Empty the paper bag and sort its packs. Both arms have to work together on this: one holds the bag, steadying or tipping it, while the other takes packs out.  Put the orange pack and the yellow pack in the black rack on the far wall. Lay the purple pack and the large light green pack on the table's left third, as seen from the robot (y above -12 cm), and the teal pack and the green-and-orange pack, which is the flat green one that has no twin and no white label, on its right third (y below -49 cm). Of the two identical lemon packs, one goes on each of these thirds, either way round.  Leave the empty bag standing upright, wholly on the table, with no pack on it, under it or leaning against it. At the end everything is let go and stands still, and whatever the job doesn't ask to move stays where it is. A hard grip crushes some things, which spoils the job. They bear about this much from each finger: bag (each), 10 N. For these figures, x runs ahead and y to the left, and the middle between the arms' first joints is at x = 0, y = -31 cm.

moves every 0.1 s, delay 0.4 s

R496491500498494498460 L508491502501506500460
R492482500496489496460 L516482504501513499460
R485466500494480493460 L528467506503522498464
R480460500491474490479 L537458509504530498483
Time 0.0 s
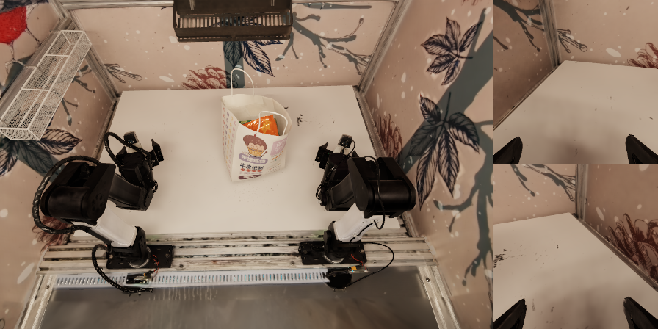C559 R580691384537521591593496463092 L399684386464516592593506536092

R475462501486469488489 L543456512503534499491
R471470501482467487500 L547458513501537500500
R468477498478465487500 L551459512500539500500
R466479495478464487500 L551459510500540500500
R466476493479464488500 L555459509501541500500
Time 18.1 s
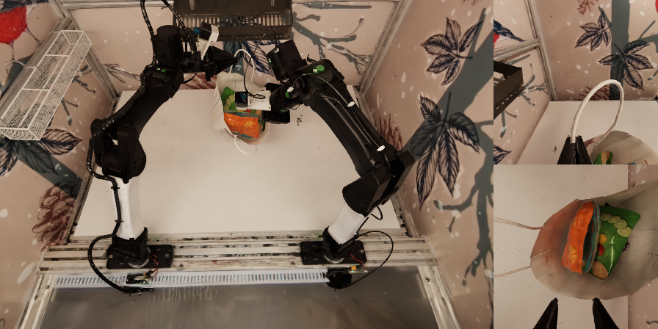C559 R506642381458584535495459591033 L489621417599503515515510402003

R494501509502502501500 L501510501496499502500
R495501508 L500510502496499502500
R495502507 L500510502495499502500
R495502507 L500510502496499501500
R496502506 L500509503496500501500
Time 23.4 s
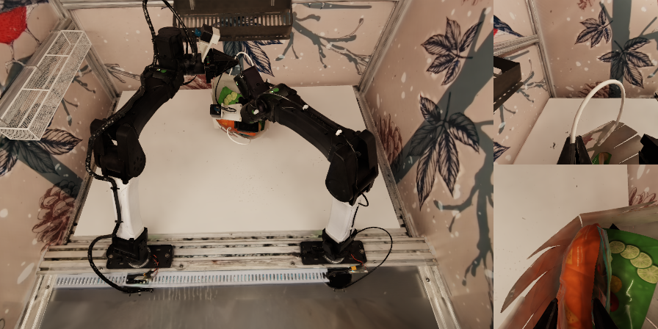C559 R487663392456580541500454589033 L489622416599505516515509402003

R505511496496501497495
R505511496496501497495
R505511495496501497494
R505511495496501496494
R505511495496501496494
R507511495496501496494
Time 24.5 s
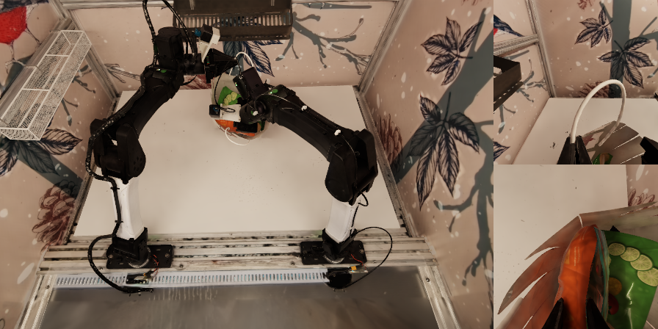C559 R486663392455579541500454589021 L489623416599505516515509402003

R507508498498500496494
R507508498498500496495
R507508498498500496495
R507508497498500496507
R507508497498499496500
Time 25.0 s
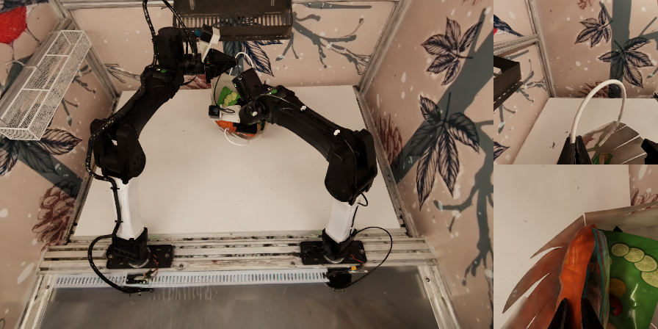C559 R486664392455580540501455589015 L489623416599505515515509402003

R507508497498499496500
R507507497498499496500
R507507497498499496500
R507507497498499496500
R507507497498499496500
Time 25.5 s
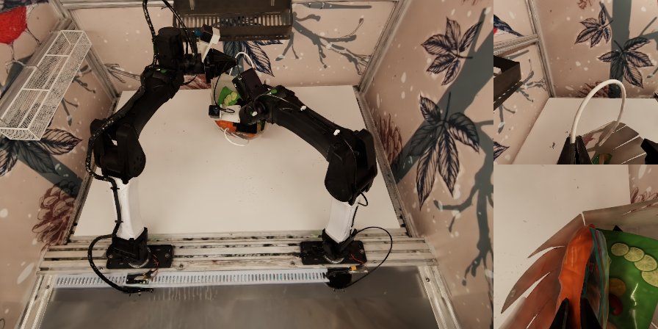C559 R486664392456580540501455590013 L489623416599505515515509402003

R506507497498499496500
R506507497498500496500
R506507497498500497500
R506497490498500497500
R506488483498500497500
R506472472498500497500
R507455463498500497500
R506440454
R503427448
R499418444501497505500 L498499502
R496410440503496509500 L498499503
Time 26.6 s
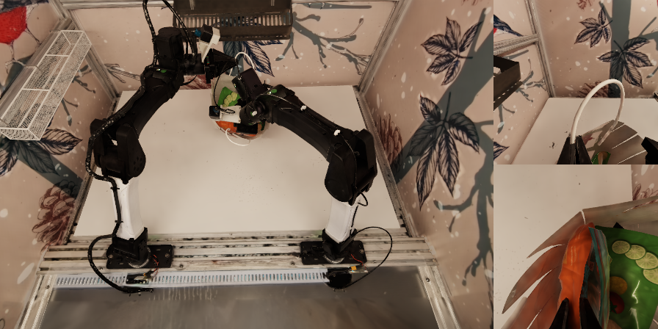C559 R487664391459582540500457590013 L489623416599505515515508401003

R496408438503496510500 L498498503
R497409439503496511500 L499498502
R511412451510495512500 L499498502
R526422467516496510507 L499498502
R544436489524496508500 L499498501
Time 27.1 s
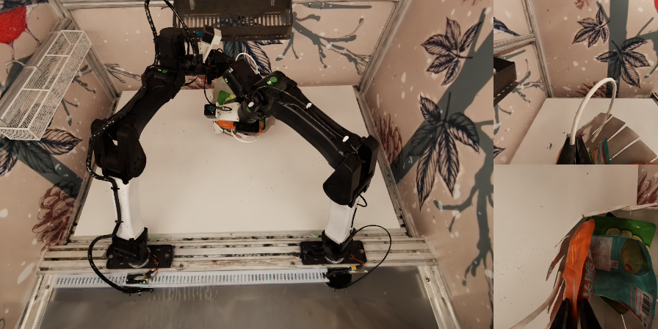C559 R489649379469587539498459591013 L490623415599506514513508401004

R553434504533495509500
R558430514540494511500
R555423520545492512500
R545419531548492512500
R537417540550491512500 L500500498
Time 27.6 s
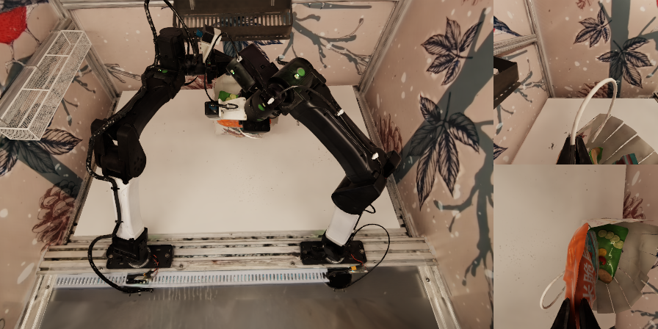C559 R496629365465583543491452587011 L490623416599505515514509401004

R521417555549492512500 L501500497
R509416565548493511500 L501500497
R496416571545494510500 L501499496
R489418576544496509500 L502498495
R488417577543498509500 L502497495
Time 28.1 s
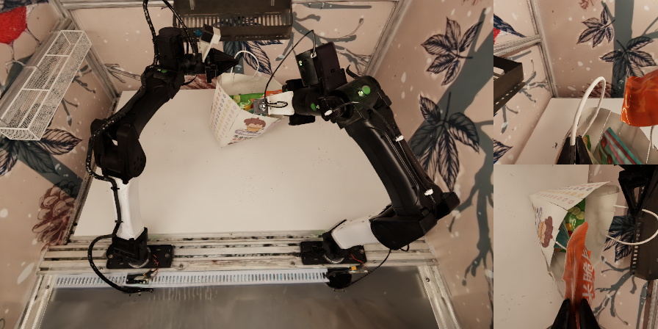C559 R520622375462566565487427567011 L489623417598505517517510402004

R490410574543500509500 L502496495
R493406561541500509500 L502495496
R492400552542500510500 L503494494
R493396538541499512500 L506492491502504499500
R495393529541500513500 L507490488503505498500
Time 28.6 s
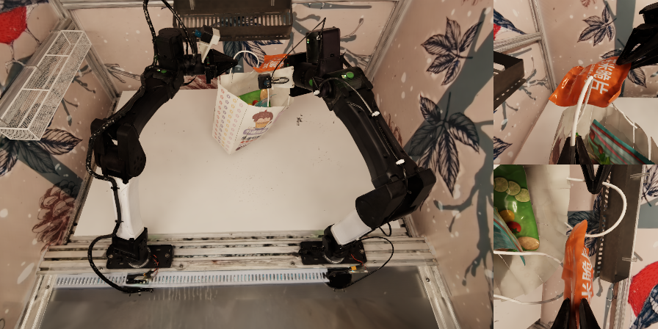C559 R521621405461550577485414548011 L488624418598506518517508402003

R497390516540500514500 L507489488504505498500
R498387507538500515500 L507488488505505498500
R499387501537500515500 L506487488505505498500
R498388499537500515500 L504488490505505498500
R497391498536500515500 L502489492504503499500
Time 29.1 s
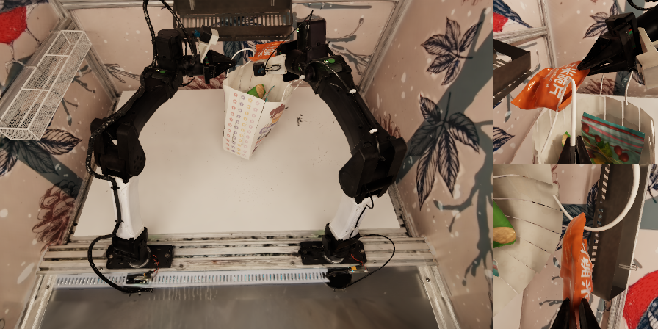C559 R519625424462546580480411542011 L487626420598508521521505402003

R497392498535500515500 L499489496504502499500
R498396498534500515500 L496490499503500499500
R498401498532500514500 L496492500
R498408498531500514500 L495494502
R499414498530500513500 L495496502
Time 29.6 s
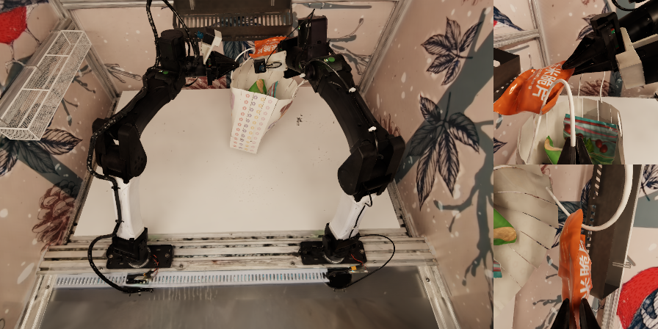C559 R520623426462543582481410538012 L490625417599506516516506401003

R499422499528500511500 L496498503
R500428501527500510500 L496499503
R499436504525500509500 L497499502
R499442506524500508500 L498501503
R500446505522501507500 L498503503
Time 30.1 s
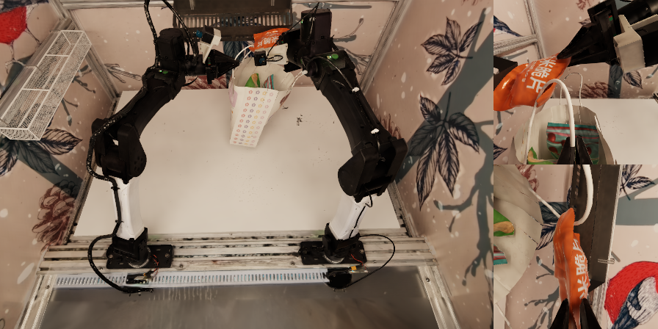C559 R519615425461536585485407533012 L490623416599505515514508401004

R501449505521501506500 L498504504
R502453504519501506500 L498506504
R503456504518501505500 L499507504
R502459504517501505500 L499507504
R501460504517501505500 L499507504
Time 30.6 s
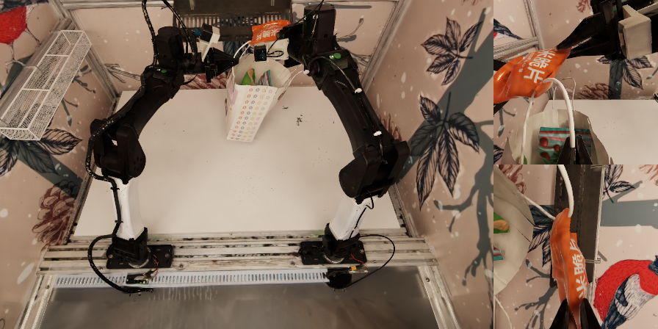C559 R518610425459530586488405527013 L489621416599504515514510402004

R501461504516501505500 L499507504
R501462504516501505500 L499507504
R501462504516501505500 L499507504
R501463505516501505500 L499507504
R501464505515501505500 L499507504
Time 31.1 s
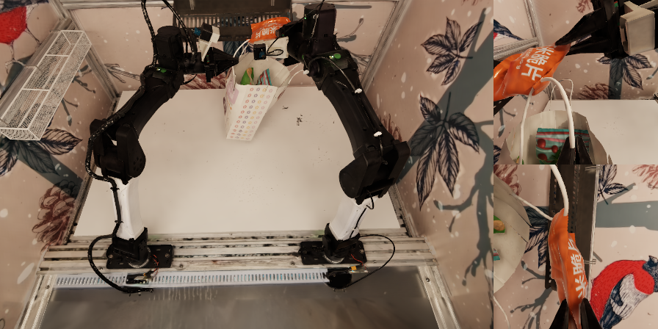C559 R518608425458528586488404525013 L489621416599504515515510402004

R500465506515501504500 L499507504
R500466506515501504500 L499507504
R500467506515501504500 L499507504
R500468506514501504500 L499507504
R500468506515501504500 L499507504
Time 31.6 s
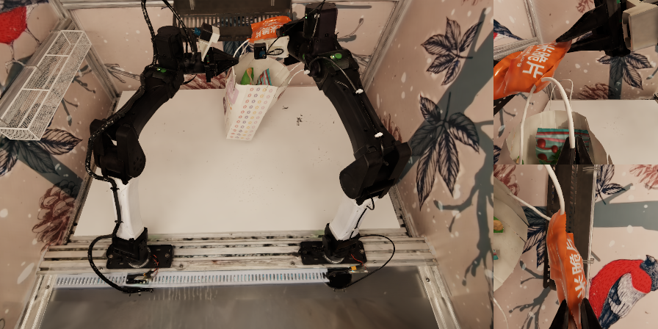C559 R518607424458527587489404524013 L489621416599504515515510402004

R501474505514501504500 L499507504
R502480505514501504500 L499507504
R503490503514501504500 L499507504
R504500502513501504500 L499507504
R505509503511501503500 L499507504
R500541504 L501506503
R498588516485497491500 L501504503
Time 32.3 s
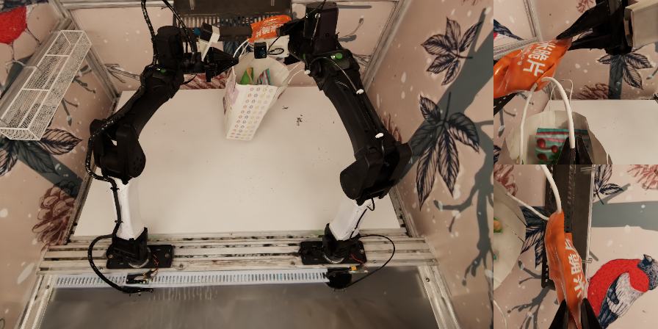C559 R518606423458525587489403523014 L489621416599504515515510402004

R499618530475496487500 L501503503
R502622534471496485500 L501503503
R504612528471495486500 L501503503
R502599521473494487500 L501503503
R500593517474494488500 L501502503
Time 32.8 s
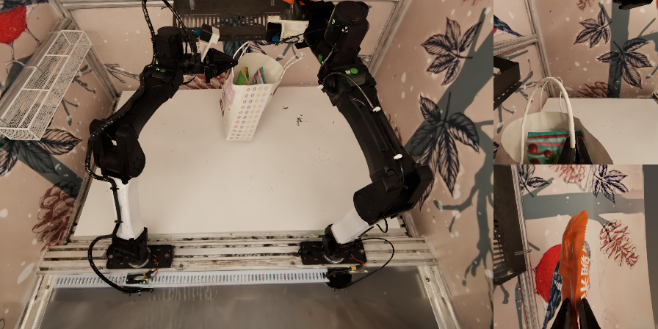C559 R527582415462485591506401487011 L489622416599505515515508401004

R495597519473493488500 L501502503
R492603524471494488500 L501502502
R488608529470494488500 L500502502
R486611531469494488500 L500502502
R485611530469495488500 L500502501
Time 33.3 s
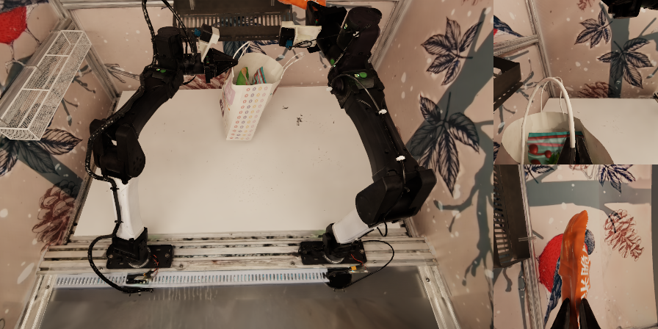C559 R535584415463486592504401486011 L489622416599505515515509402004

R485610531469495488500 L500502501
R485610531469495488500 L500502501
R485609530469495488500 L500502501
R487605529470496489500
R490595526472497490500 L501502501
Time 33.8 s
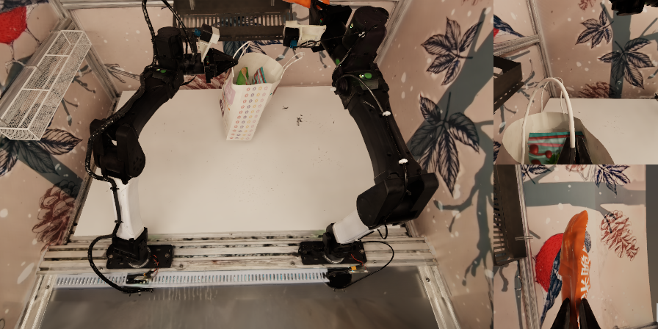C559 R536583414462485591504401485011 L489622417599505516516509402004

R493576518477498493500
R496549508483499496500
R499525499490500498500
R500510497494500499500
R501506497496500500500
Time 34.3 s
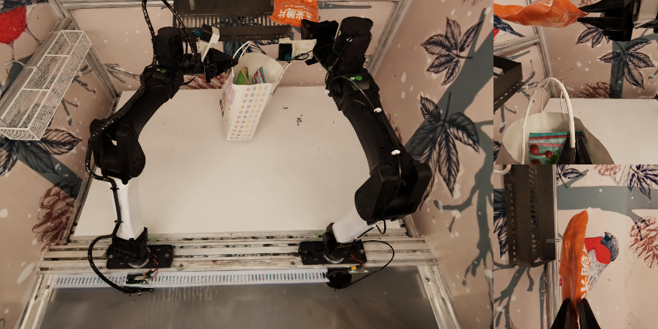C559 R533601420458502591496400500011 L489622417599505516516509402004

R501502498
R501498498
R500496498
R500495498
R500494498
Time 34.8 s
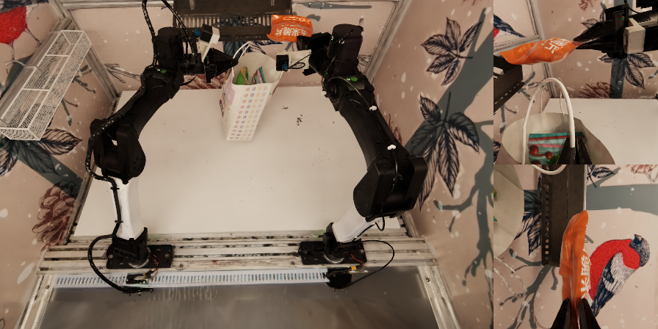C559 R533611422458514590493401512011 L489622417599505516516509402004

R501494499
R500494498
R500494498
R500494498
R501495499
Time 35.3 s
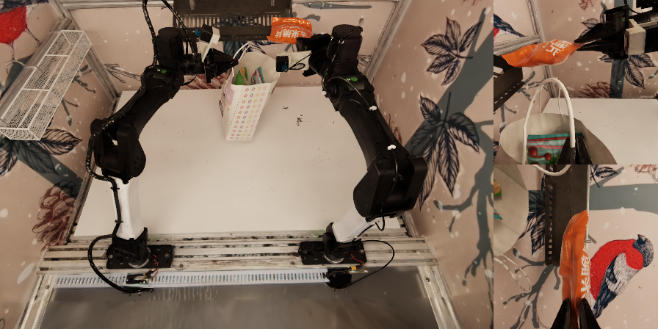C559 R533612422458515590493401513011 L489623417599505516516509402004

R500495499
R500495499
R500496499
R500497500
R500497500
R500498500
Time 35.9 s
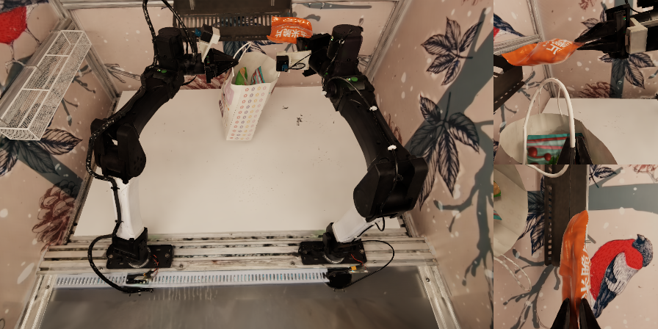C559 R533611421458515590493401513011 L489623417599505516516509402004

R500498500
R501488503
R501478506502501500500
R500467515 L499492499502501500500
R498473526498500500500 L498485500503502500500
R494498538493500499500 L497474500506505499500
R491522543489500498500 L495463498510507498500
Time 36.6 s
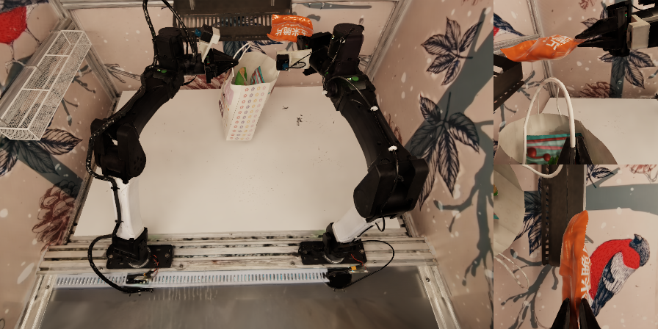C559 R533607421458512590494401511011 L489623417599505516516508402004

R490537540487500498500 L491459496516510497500
R492537534487501498500 L487456493521511496500
R494532522489501498500 L485457491524511496500
R496525514492500499500 L483456491526510495500
R496523509493500499500 L483457491526507495500
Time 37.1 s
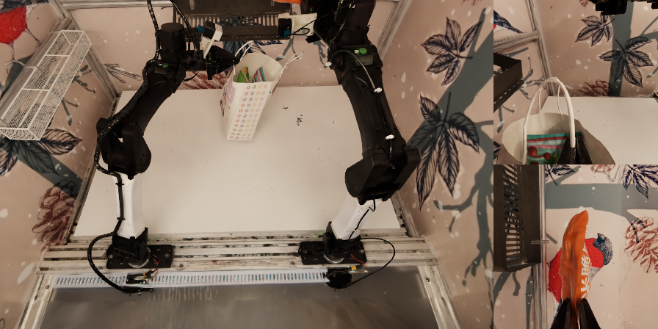C559 R532588428458502591496400500011 L490623420599507513513507401004

R496523510493500499500 L484457491525506495500
R496523510493500499500 L485456490524504495500
R496522509493500499500 L486456490523502495500
R496521509494500499500 L486457490522501495500
R497517507495500499500 L486456490521500495500
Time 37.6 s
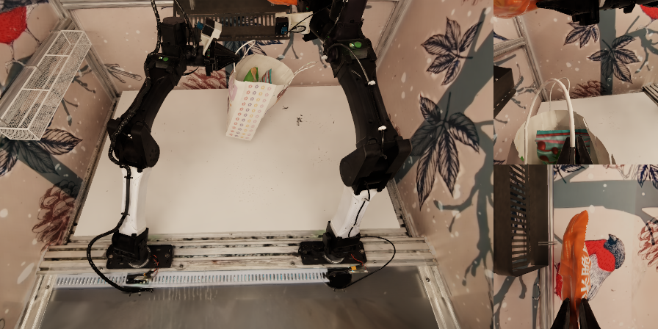C559 R531591433458506591495400505011 L490622421600506502501512401004

R499510505 L486456490521500495500
R501503502 L487457491520500495500
R501498500 L489458490519500495500
R501496499 L493459489517500495500
R501496499 L497461488516500496500
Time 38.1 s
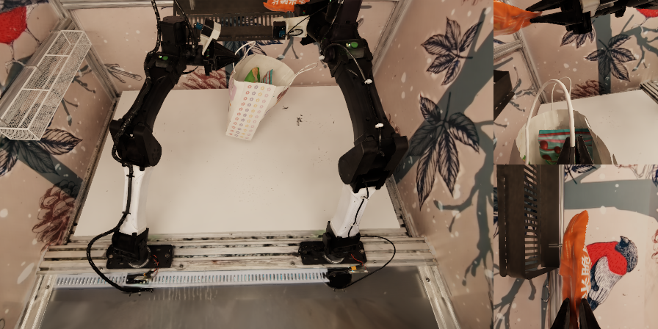C559 R530596435458512590494401510011 L490622421600506499498515401004

R501497499 L499468489513501496500
R501497499 L500481494508501497500
R501497499 L501494499504500499500
R501497499 L503505503
R500498499 L503510505496499501500
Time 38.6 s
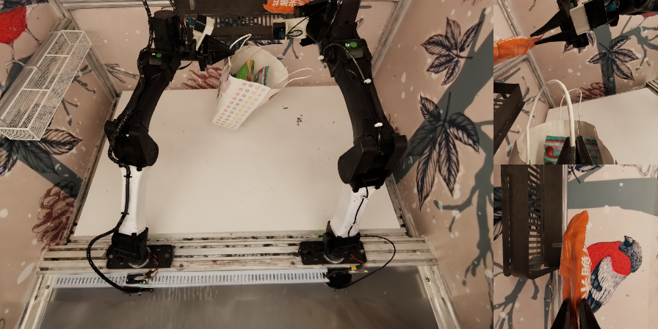C559 R530597435458513590494401511011 L486615419600503500499526403004

L502510505496499501500
L502510506496499501500
L502510506496499501500
L501510506496499501507
L501509506497499501500
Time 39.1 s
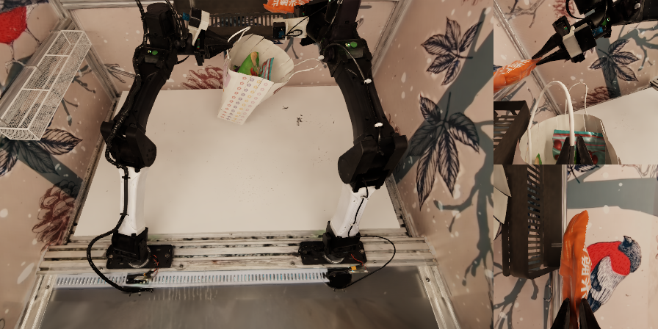C559 R530597435458513590494401511011 L486609417600501499499535406005

L501508506
L502508506
L501510506
L501510505
L500507502
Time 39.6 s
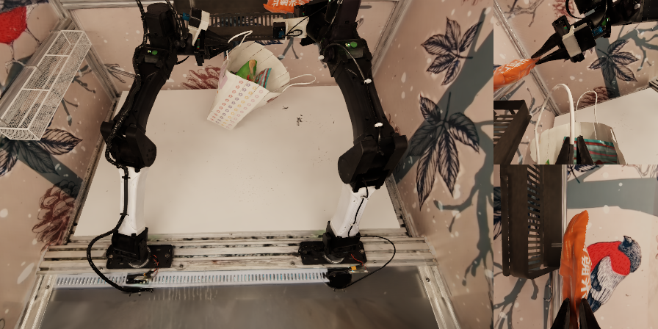C559 R530597435458513590494401511011 L486609417600501499499534406005

L500503500
hold
hold
hold
hold
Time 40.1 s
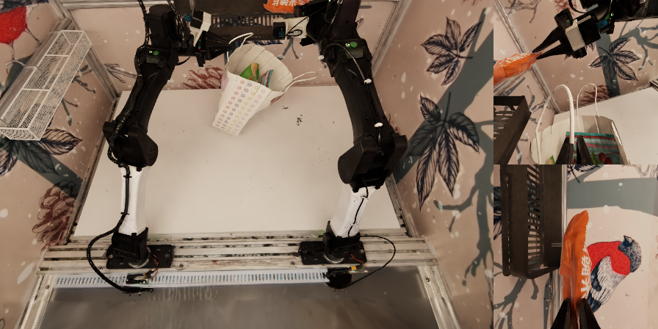C559 R530597435458513590494401511011 L486611418600502500499532405006

hold
L500497498
L500495498
L500495498
L500496498
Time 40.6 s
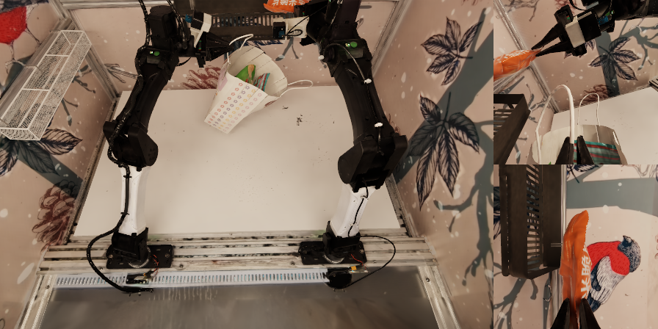C559 R530597435458512590494401511011 L486612419600502500499531405006

L499495498
L500496498
L500496498
L500496498
L499496499
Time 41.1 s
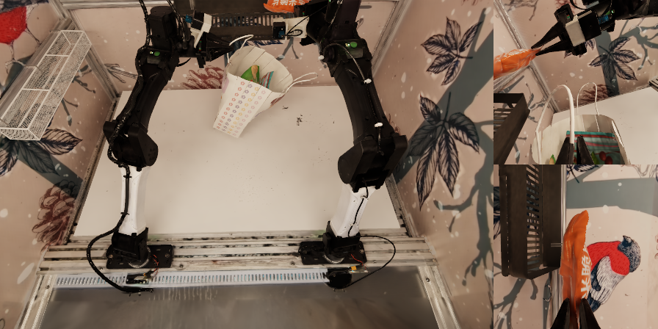C559 R530597435458512590494401511011 L486612419600502500499531405006

L499496498
L500496498
L500496498
L500496498
L499496499
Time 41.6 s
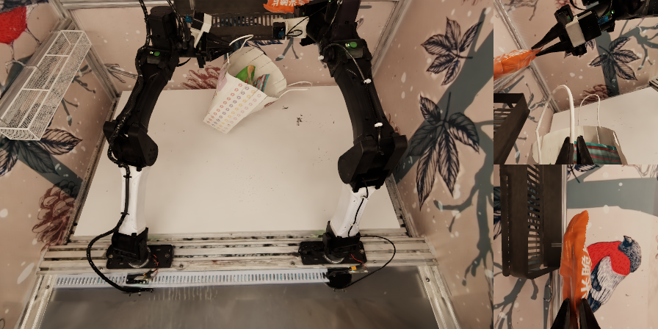C559 R530597435458513590494401511011 L486612419600502500499531405006

L499496499
L500496498
L500498499
hold
hold
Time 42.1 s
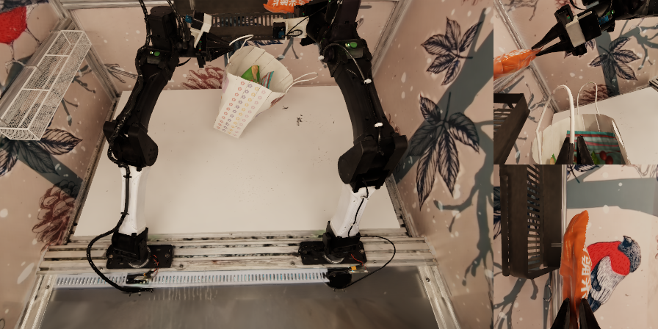C559 R530597435458513590494401511011 L486612419600502500499531405006

hold
hold
hold
hold
hold
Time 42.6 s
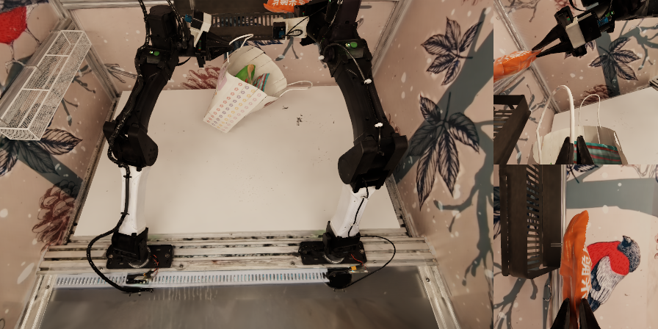C559 R530597435458512590494401511011 L486612419600502500499532405006

hold
hold
hold
hold
hold
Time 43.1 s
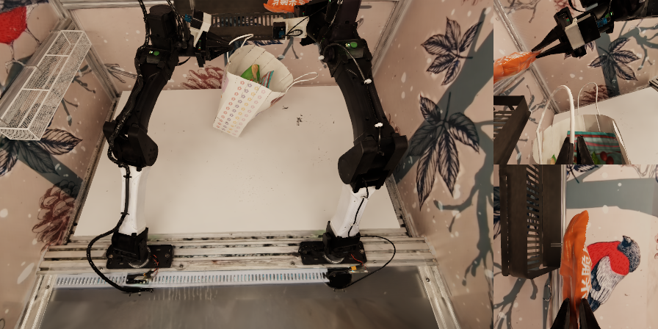C559 R530597435458512590494401511011 L486611418600502499499532405006

hold
hold
hold
hold
hold
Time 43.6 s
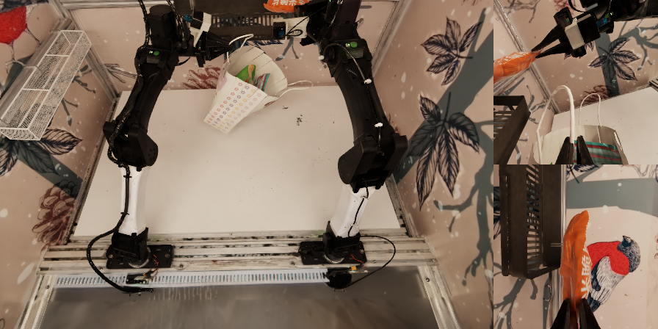C559 R530597435458512590494401511011 L486611418600502499499532405006

hold
hold
hold
hold
hold
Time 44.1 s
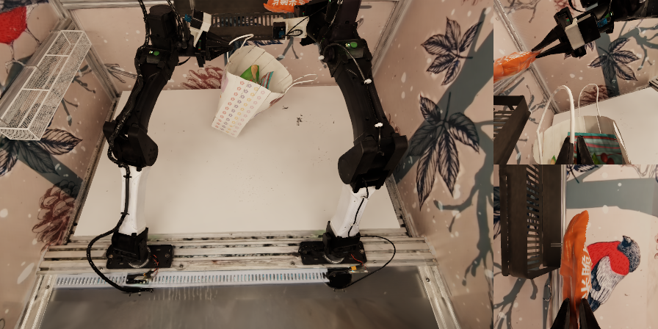C559 R530597435458512590494401511011 L486611418600502499499532405006

hold
hold
hold
hold
hold
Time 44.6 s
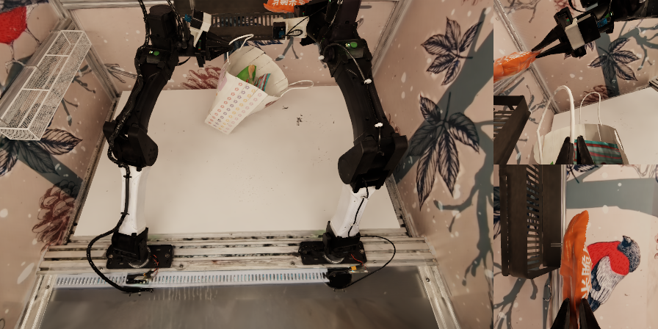C559 R530597435458512590494401511011 L486611418600502499499532405006

hold
hold
hold
hold
hold
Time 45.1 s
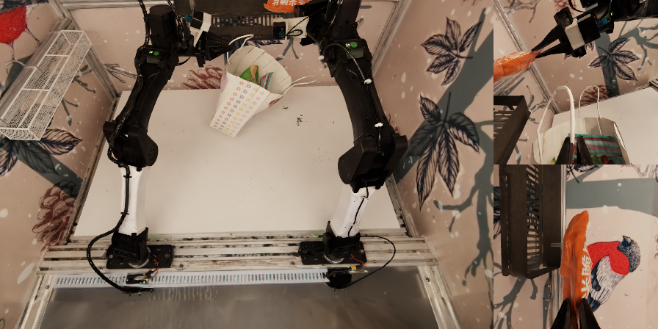C559 R530597435458512590494401511011 L486611418600502499499532405006

hold
hold
hold
hold
hold
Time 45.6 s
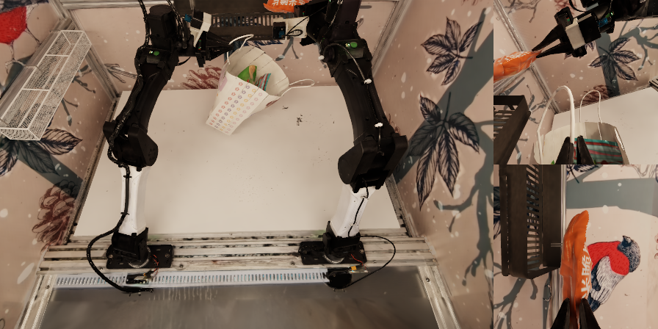C559 R530597435458512590494401511011 L486611418600502500499532405006

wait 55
L494501495500499500500
L487503490499498500500
L477503481499497500500
L468494475502496499500
L462486471505496498500
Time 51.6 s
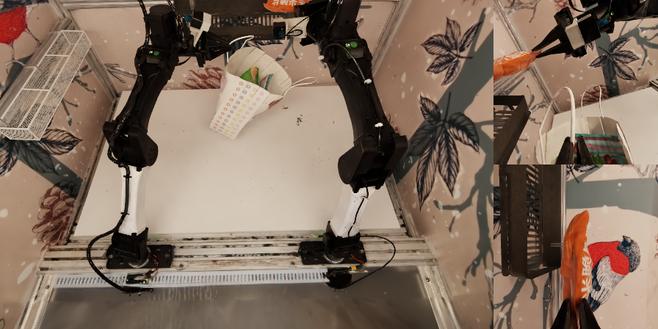C559 R530597435458512590494401511011 L486612418600502500499532405006

L462483468507496497500
L465487467506498498500
L467494469504498498500
R496501505 L471504474
R493501509 L475513477500499499500
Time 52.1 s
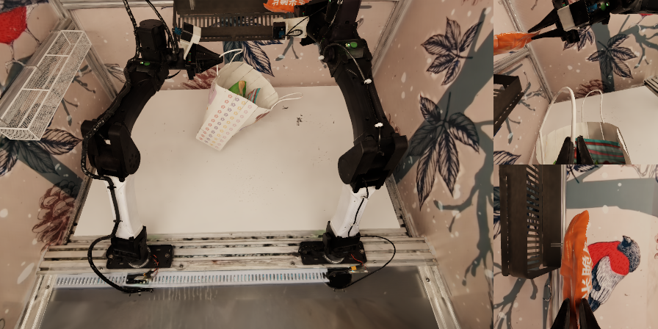C559 R530597435458512590494401511011 L477617412600504505504525403005

R487502516499499500500 L484520482
R482505523498498499500 L491524485498500499500
R481512528497498499500 L506520487498501500500
R480519529495498498500 L518514488
R482524528493498498500 L527514492496502500500
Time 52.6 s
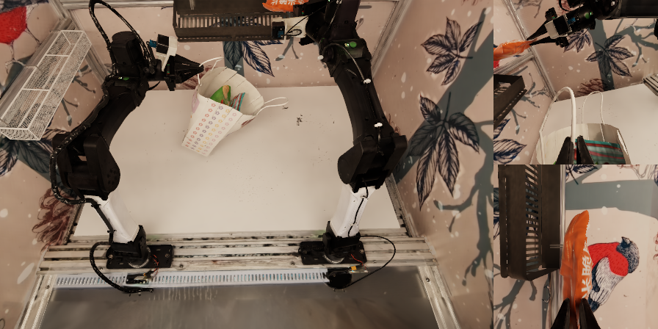C559 R529596435457511590494401510011 L465618401600502509508528404005

R482526527493499497500 L534515492495501501500
R486534524492499497500 L535515495494500501500
R488543522490500496500 L534515497494499501500
R492548519489500496500 L530515499494498501500
R494543517491501496500 L526515501494498501500
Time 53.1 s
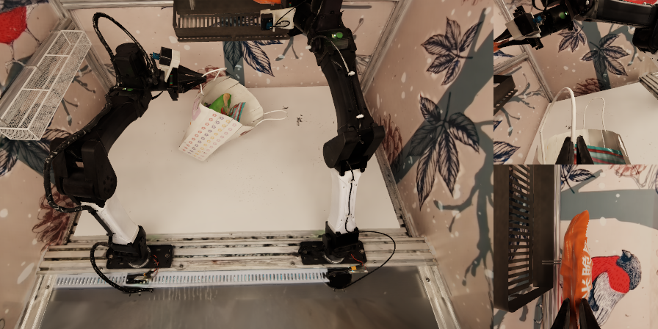C559 R521595445454510588494401508011 L468621396600501506506530405005

R496533513493501497500 L519515504494497502500
R496526511495500498500 L515516505493497502500
R497520509497500498500 L509516507493497502500
R498518508497500498500 L506515507494497501500
R498517508497500498500 L504515508494498501500
